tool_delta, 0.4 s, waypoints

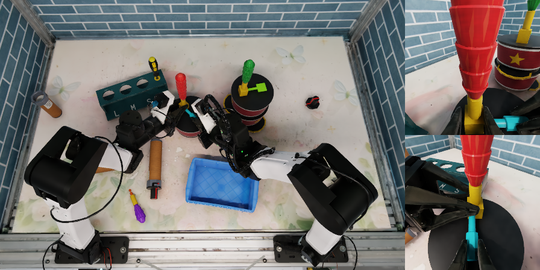R -27 760 359, -65 38 66, 71 -1 70, 13. L -72 749 400, 72 13 69, 69 1 -72, 27. Camera 845, -1 93 37, 100 1 0

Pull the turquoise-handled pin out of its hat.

R495501493500496500487 L499498499502499499499
